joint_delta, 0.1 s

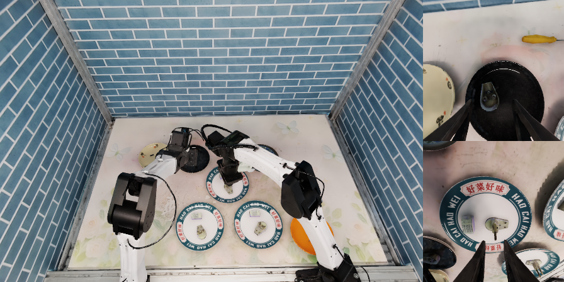R joints 38 135 122 -77 0 113, 363 -26 67, -1 1 -100, -97 -26 1, 28. L joints -19 121 84 -15 -4 -5, 512 136 53, 60 -14 -79, -23 -97 0, 63. Camera -78 74 899, 61 -5 -79, -10 -99 -1

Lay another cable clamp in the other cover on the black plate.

R501507457556502491501 L499516497521478473500
